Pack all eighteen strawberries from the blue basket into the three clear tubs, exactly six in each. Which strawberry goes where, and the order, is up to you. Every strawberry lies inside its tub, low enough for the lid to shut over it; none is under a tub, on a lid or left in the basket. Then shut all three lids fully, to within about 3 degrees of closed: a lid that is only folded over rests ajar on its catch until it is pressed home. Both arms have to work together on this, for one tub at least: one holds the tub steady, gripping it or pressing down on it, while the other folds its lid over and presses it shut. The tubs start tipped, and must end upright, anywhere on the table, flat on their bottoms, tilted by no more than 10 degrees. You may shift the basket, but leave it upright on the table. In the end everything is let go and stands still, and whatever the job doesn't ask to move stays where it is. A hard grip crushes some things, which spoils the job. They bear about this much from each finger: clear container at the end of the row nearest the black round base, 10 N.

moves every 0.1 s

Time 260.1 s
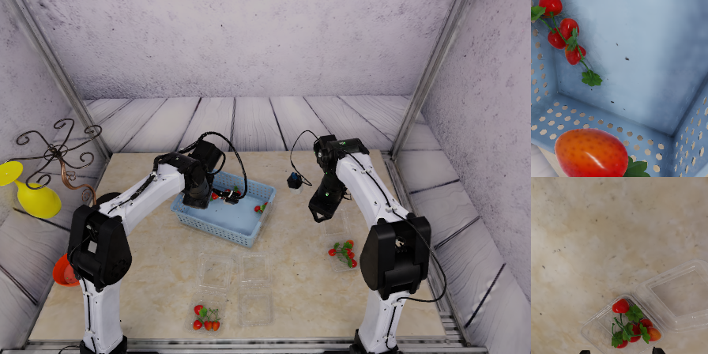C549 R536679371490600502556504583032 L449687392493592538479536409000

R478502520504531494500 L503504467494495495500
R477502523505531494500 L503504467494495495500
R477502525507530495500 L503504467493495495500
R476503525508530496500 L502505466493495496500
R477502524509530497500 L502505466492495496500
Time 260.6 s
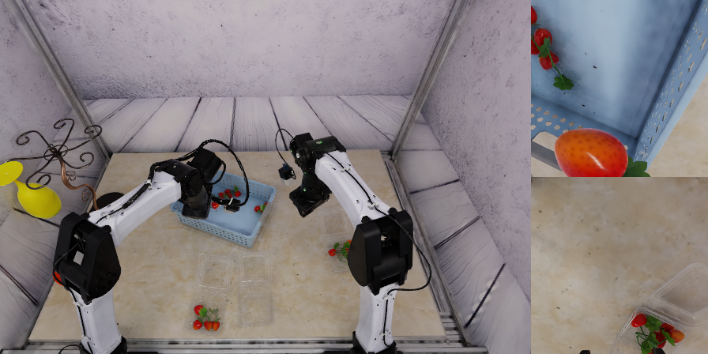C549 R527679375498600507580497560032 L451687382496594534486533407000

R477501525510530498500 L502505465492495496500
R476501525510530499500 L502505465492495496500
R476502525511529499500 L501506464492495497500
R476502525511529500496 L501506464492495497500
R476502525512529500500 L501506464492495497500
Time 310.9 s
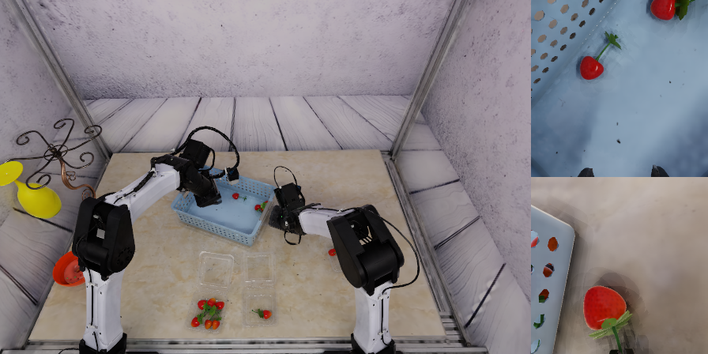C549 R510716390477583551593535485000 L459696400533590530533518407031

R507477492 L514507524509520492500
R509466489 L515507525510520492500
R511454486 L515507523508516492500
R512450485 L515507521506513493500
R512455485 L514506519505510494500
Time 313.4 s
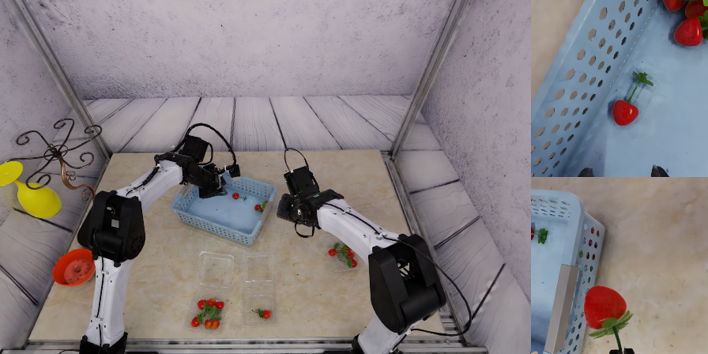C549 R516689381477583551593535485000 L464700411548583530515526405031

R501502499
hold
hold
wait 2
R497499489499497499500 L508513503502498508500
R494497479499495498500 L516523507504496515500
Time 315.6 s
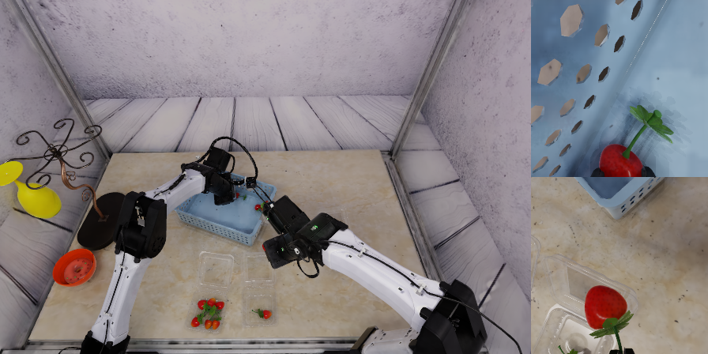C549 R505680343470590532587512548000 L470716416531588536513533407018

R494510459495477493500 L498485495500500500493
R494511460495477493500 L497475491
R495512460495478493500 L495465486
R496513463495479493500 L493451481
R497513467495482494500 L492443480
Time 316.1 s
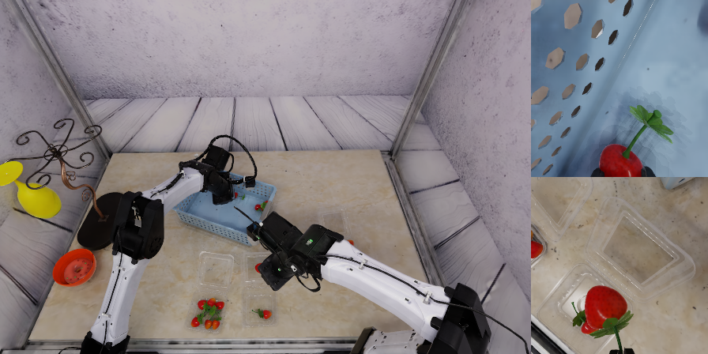C549 R501682331470593523572506569000 L469711414530589535513532406018

R498512472495485495500 L493442481
R500511479496489496500 L494456483
R500510481496493498500 L493468483
R500510482496495498500 L493475483
R500510483496497499500 L493475483
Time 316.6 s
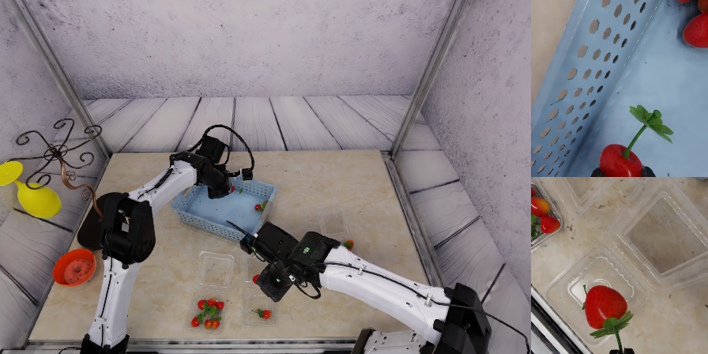C549 R500683325470594519563505577000 L467700411531588536514533407018

R500510485496498499500 L494472485
R501509487496499499500 L495471487
R499508488496499499500 L495472488
R499508488497500499500 L495474488501501499504
R500508488497500499500 L495474489
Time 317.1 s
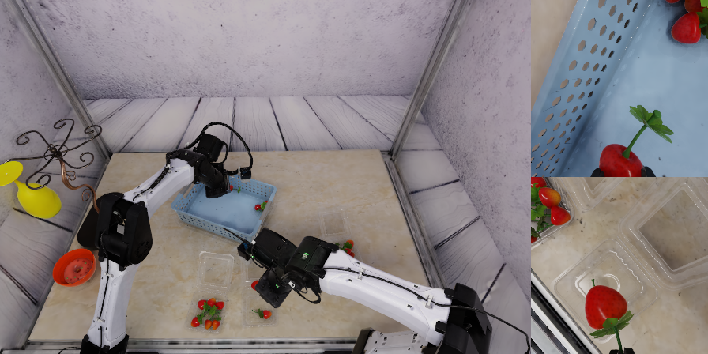C549 R499684322470594517561505579000 L466696409530589535514532406018

R500509489496500500500 L496473489502501499490
R501507493497501500500 L497476489
R501507494497501500500 L497480490501501499504
R500506495 L497483490
R500506495 L498485491
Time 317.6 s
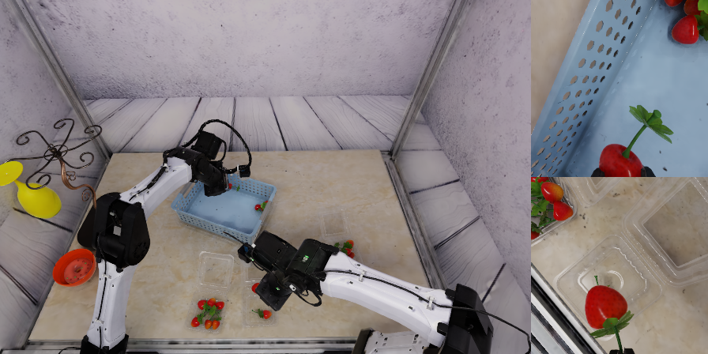C549 R500685321470594517561505579000 L466694409531588536514533407017

R499506495 L498485491
R499505495 L498485491
R499503496 L498485493
R499502498 L500489496
L500496498
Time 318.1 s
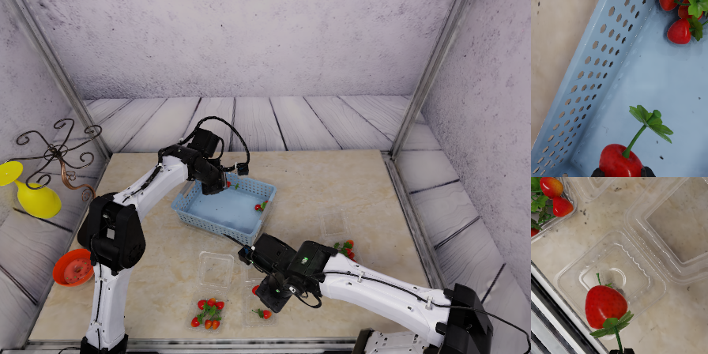C549 R500686320471594516562506578000 L465689407531587537514535407018

L501503498
L501505498
L501504499
L501502500
L501502500
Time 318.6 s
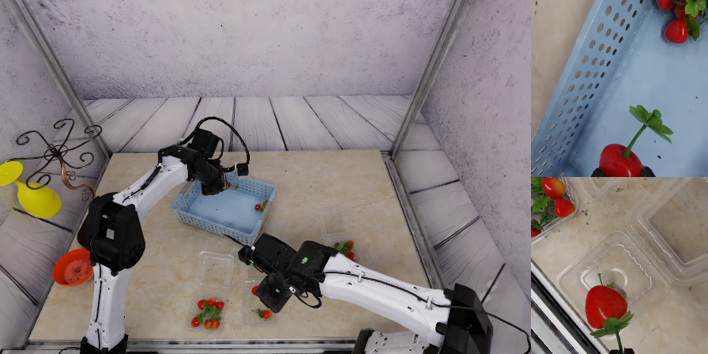C549 R500686320470594515562507578000 L465689406531588537514534407018

L501502501
L501502501
L500502501
L500502501
L500502501
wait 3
R495512502
R490524505
R486534507
R483535508
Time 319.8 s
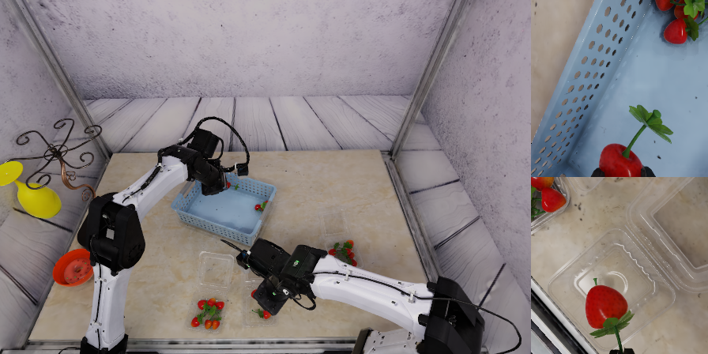C549 R498694321473595513562506578000 L465689406532588536514534407017

R482533509502500502500
R483532508503500504500
R486532507503501504500
R489530506502501504500
R490525506502501504500
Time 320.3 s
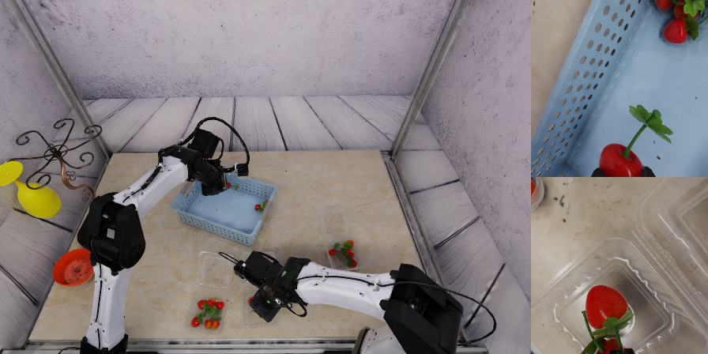C549 R496709321474596513562506579000 L465690406531588536514533407017

R490521506502500504500
R492512506502501504500
R493504505502501503500
R494499505502501502500
R496499503
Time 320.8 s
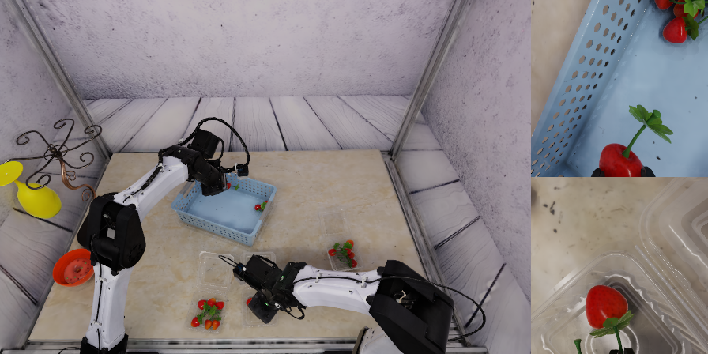C549 R494713322471595514561507579000 L465690406531588536514533407017

R498500502501501501532
R498500502501500501532
R499500501500500500521
hold
hold
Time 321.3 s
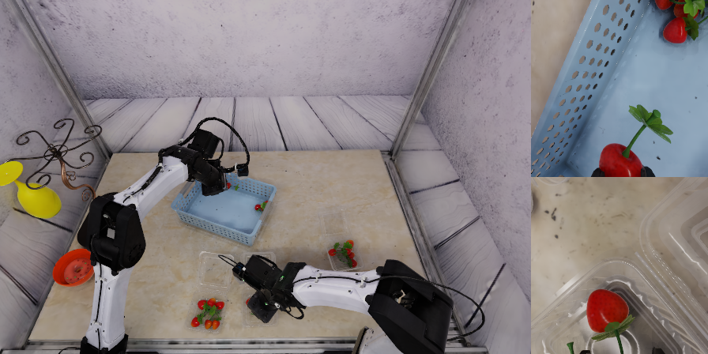C549 R494713322471594515562507578031 L465690406531588536514533407017

hold
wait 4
R500492500
R500485501
R499474501
R499465501
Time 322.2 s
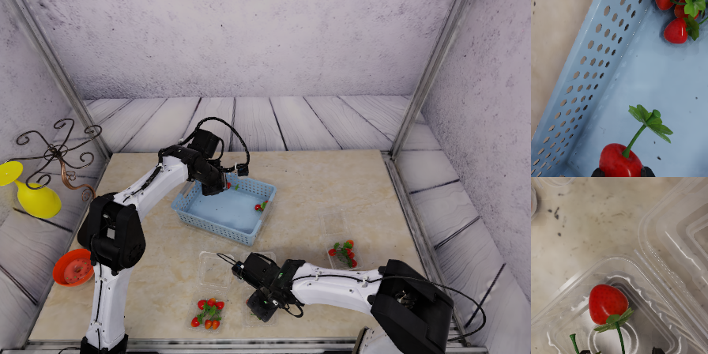C549 R494710322472595514562507578031 L465690406531588536514533407017

R504451498
R509443494
R517441490
R524445486
R522466486498500497500
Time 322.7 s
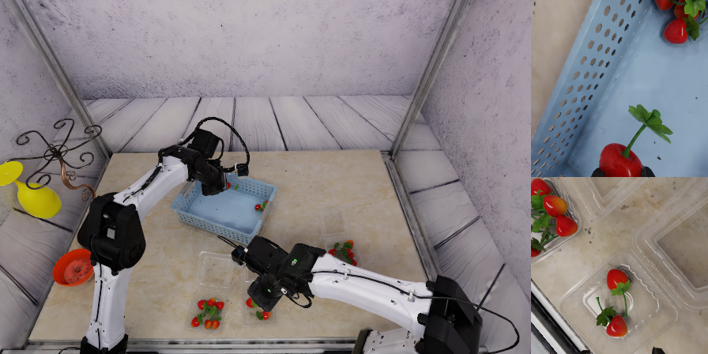C549 R495688322468593516562507578031 L465690406531588536514533407017

R517485489498500496500
R511498493498500496500
R506499496
R502498498
R501497499
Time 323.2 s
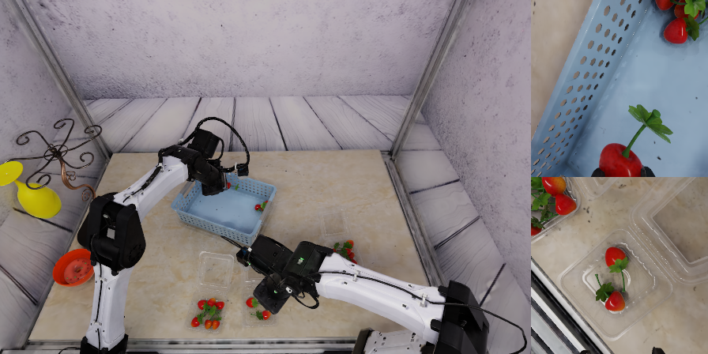C549 R499687319472595514562507578031 L465690406531588536514533407017

R500496500
R499496501
R499496501
R499497501
R499498501
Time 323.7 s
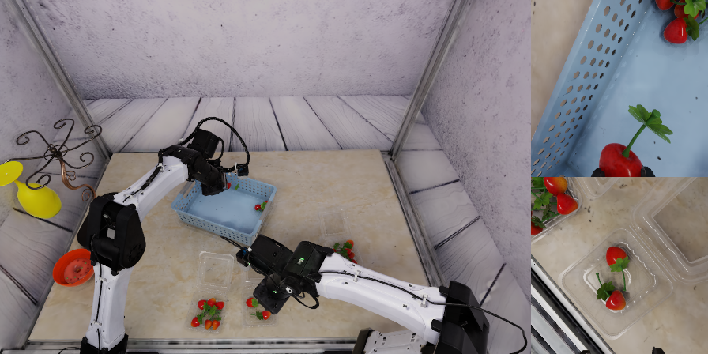C549 R499686319472595514562507578031 L465690406531588536514533407017

hold
hold
hold
R506498505501501501500 L503498487498498500500
R513497509502502501500 L506496474496497499500
R520496513502504502500 L509495462494494498500
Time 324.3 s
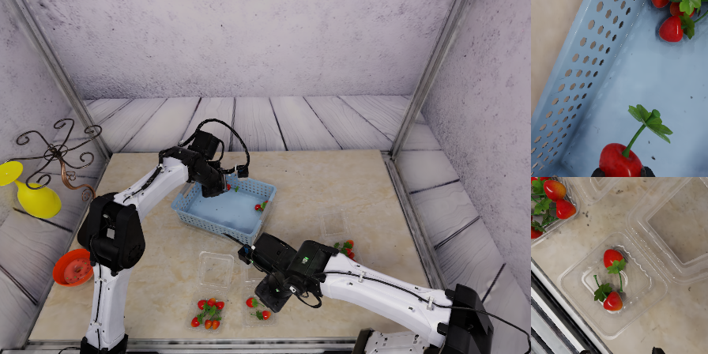C549 R500684321469594517563507577031 L465691404531589534515531406017

R524499513502506501500 L511490454492492497500
R526504511500506499500 L512482455493491497500
R526507508500507498500 L510482456492489497500
R527508509499507497500 L506487453490488498500
R527507508500508498500 L504493451489488499500
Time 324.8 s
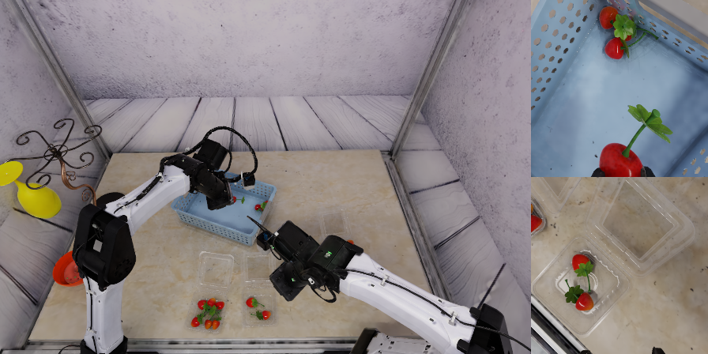C549 R508681327468592524571506570031 L471687389532590529524521405017

R527506510500508498500 L503494450488489500500
R527507509500508498500 L503494450488489501500
R526507510500509497500 L503493450489489501500
R526508509500509497500 L502494449489489502500
R526507509500509497500 L501494449489489502500
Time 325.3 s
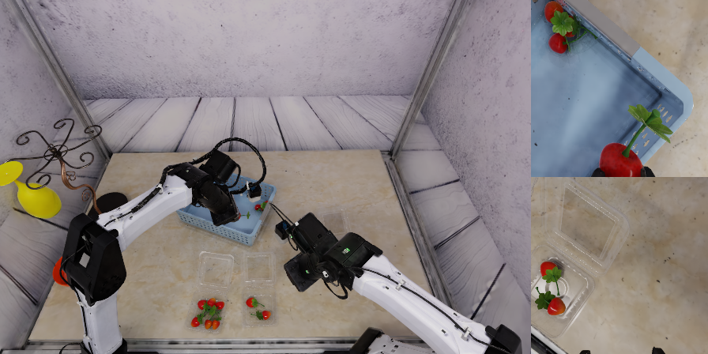C549 R517680332471590532580505560031 L476685372531593520533510406017

R527507509500509498500 L501495450489489502500
R526507510500509498500 L499496450489489503500
R525507509500509498500 L499496450489490504500
R524507509500509497500 L499496450490490505500
R525507509500509497500 L499497450490491505500
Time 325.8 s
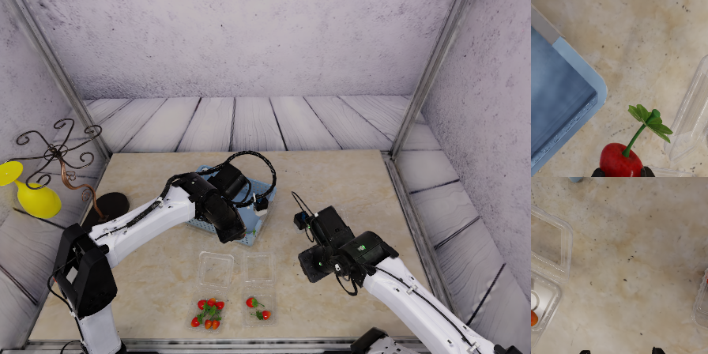C549 R526678337476589539587503548031 L481683356529595512540499408017

R525507510500510498500 L497499450490491506500
R526506510500510498500 L496499451490491506500
R524506510500508498500 L496501451491491507500
R523506510499507498500 L496501451491492507500
R515507507499503498500 L495502451492492507500
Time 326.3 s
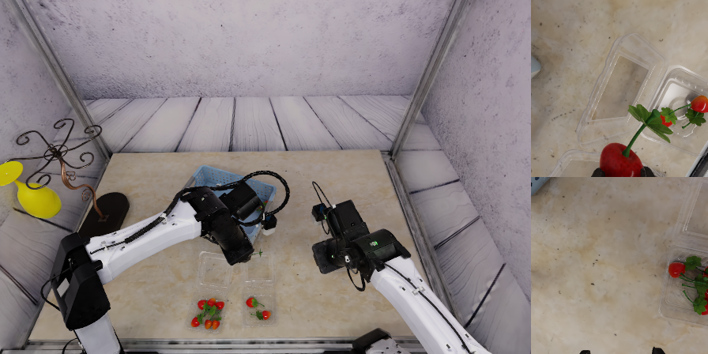C549 R536677342482588544593501536031 L485683340525597504545492411017

R507507503 L494503453492492508500
R501506501 L491502466494493507500
R500507500 L491503470495493507500
R500507500 L490504471496494507500
R500507500 L490504470496495507500
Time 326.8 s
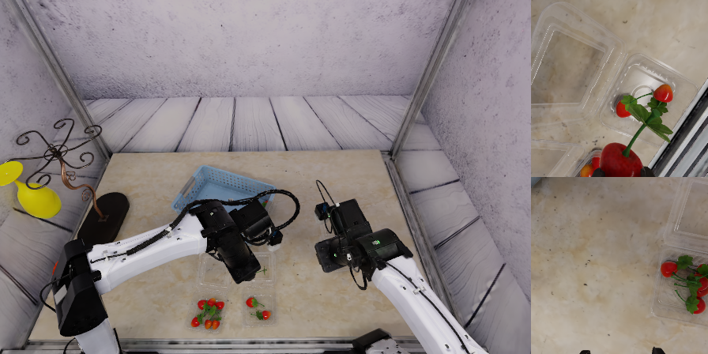C549 R537677342483588544593500536031 L488684328521598498550488414017

R499507500 L489503475497496506500
R499506500 L489501480499497505500
R500504500 L488501482499497505500
L489502482500498504500
L489502483500498504500
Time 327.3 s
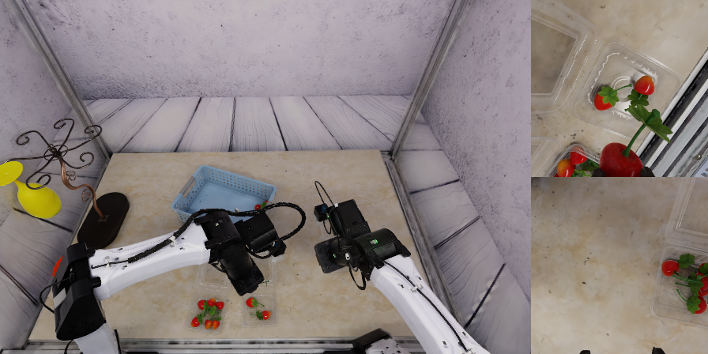C549 R537679343484589543593500536031 L489686322519598496551487415017

L489502484500498504500
L490500487501498503500
L491501487501499503500
L490500489501499503500
L490500492501499503500
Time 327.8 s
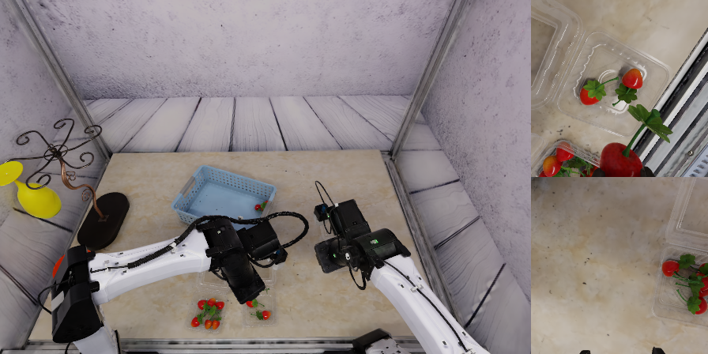C549 R537679343483589543593500536031 L489686318518598495552486415017

L489499495501498503500
L489499495502498503500
L489500495502499503500
L489499495502499503500
L491499497
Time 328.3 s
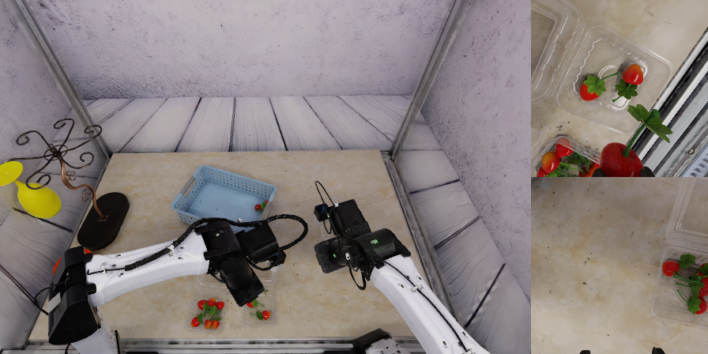C549 R537679343483589543593500536031 L488686317517598496552488416017

L493499499
L494501499
L496502498
L498501499
hold
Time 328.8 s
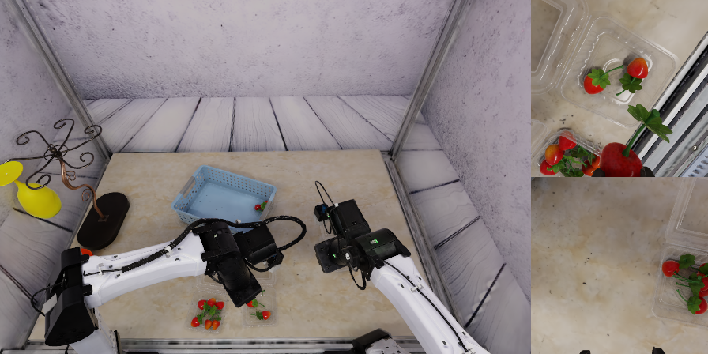C549 R537679343483589543593500536031 L486686317515599497553489416017

hold
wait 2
L502513494497501500500
L503526489494502501500
L504538486492501502500
L508543487492501501500
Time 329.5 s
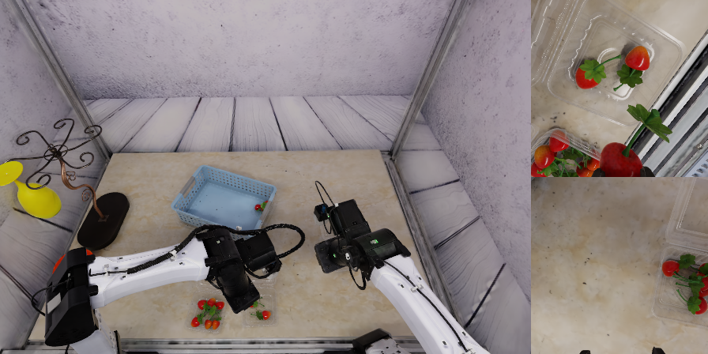C549 R537679343483589543593500536031 L485693314512599493553488416017

L511546491494500500500
L511547495495500499500
L510540498497500498500
L511534500498500497500
L510522500499500497500
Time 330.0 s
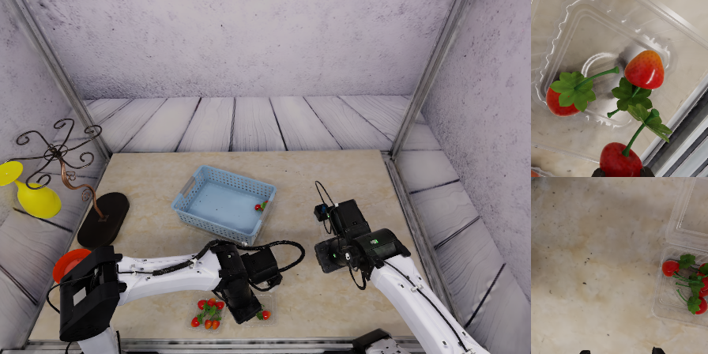C549 R537679343483589543593500536031 L485707312510599490553486416017

L509514500
L508509499
L505508499
L503509498498500500515
L502508498498500501515
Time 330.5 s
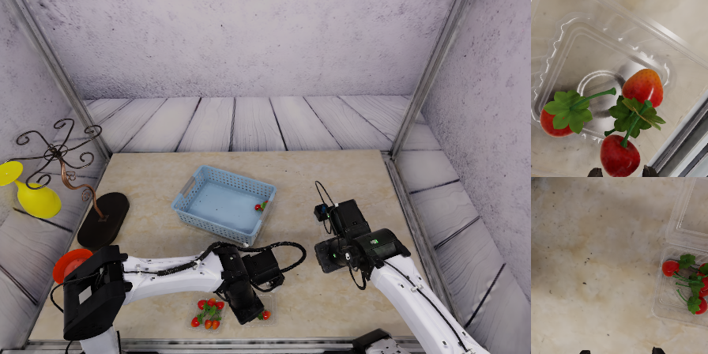C549 R537679343483589543593500536031 L487709313512599490552485416026

L501505498498500501510
L500502498
hold
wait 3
L500492501
L500485501
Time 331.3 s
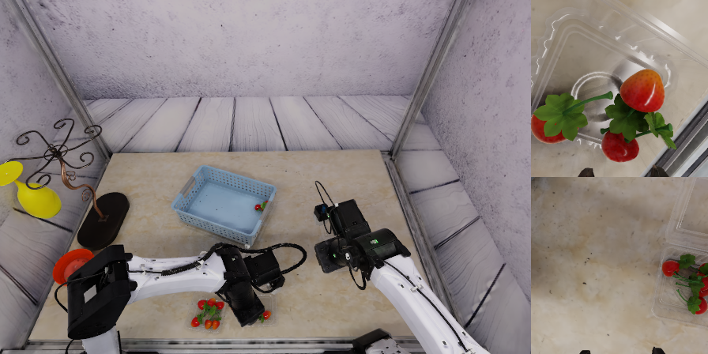C549 R537679343483589543593500536031 L487710312511599488553484416031

L501473502
L503463503
L503450509
L500440515
L498441519
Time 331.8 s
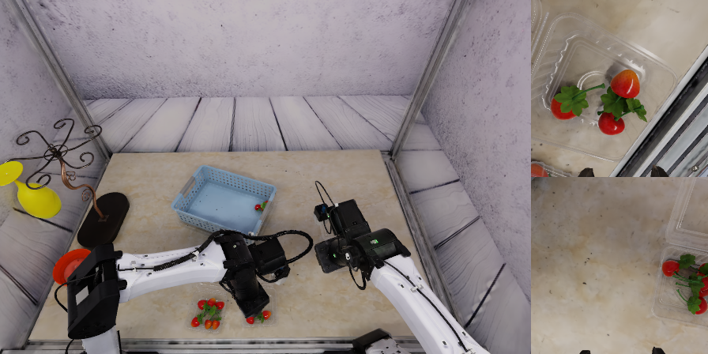C549 R537679343483589543593500536031 L491697315513599489553484417031

L494448522
L490469513
L489486505499502503500
L489499499498502504500
L492500500499502503500
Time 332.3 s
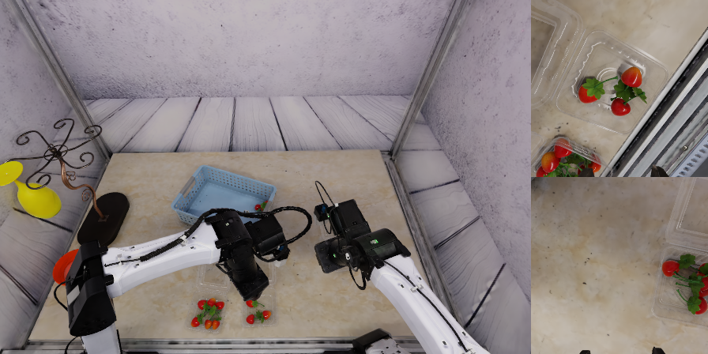C549 R537679343483589543593500536031 L490686319514598489553484417031

L495500501
L496500502
L498499502
L499499503
L500499502
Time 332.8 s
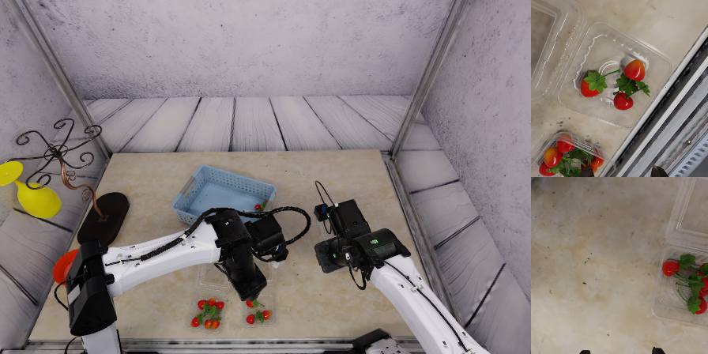C549 R537679343483589543593500536031 L488687319512599488552484416031

L501499502
L502498501
L502498501
L501498501
hold
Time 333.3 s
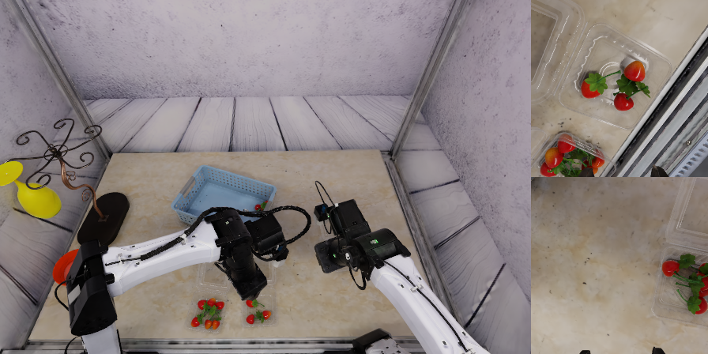C549 R537679343483589543593500536031 L489686319512599488552484416031

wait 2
R505503505498505501500 L499496513
R510506510495509502500 L498491525500501499500
R511508512493514503500 L497490536501503495500
R509506512492516504500 L495493537500506493500
R506501511493517505495 L495497533500509492500
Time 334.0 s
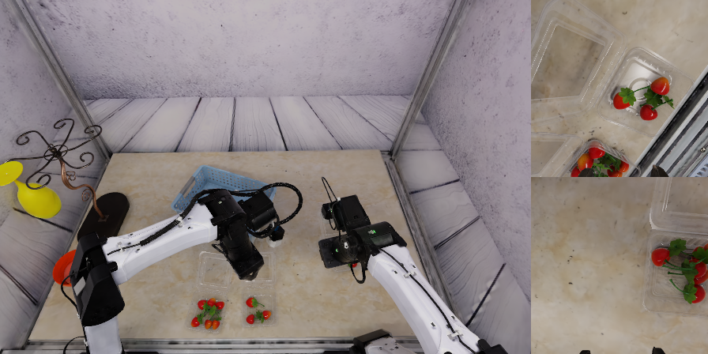C549 R541683345488592536597504523031 L487683332517598491552483416031

R506498513494519506495 L499499533501511490500
R506499512494520505500 L501502533502512489500
R506500511493521505500 L502503535503512488500
R507500511493521504500 L505503537505513487505
R508500512493521504500 L506504538507514486505
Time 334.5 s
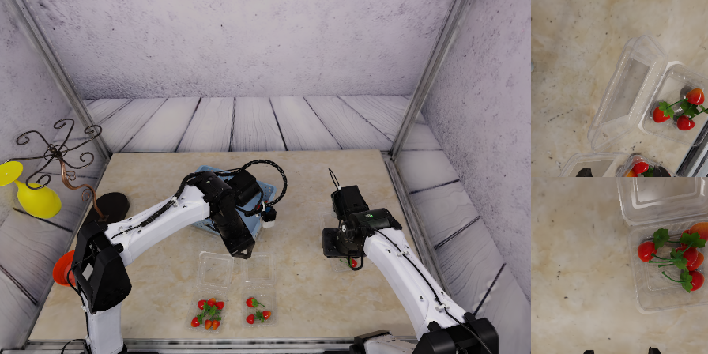C549 R545685348491595530600510498027 L484684347526596491542480411034

R509500511493522504500 L507505538508514486500
R509501511493522503500 L507506538509514486500
R509501510493522503494 L508507539509515486500
R509502510493521503494 L508507540510515486500
R509502510492522502500 L508506540512516486500
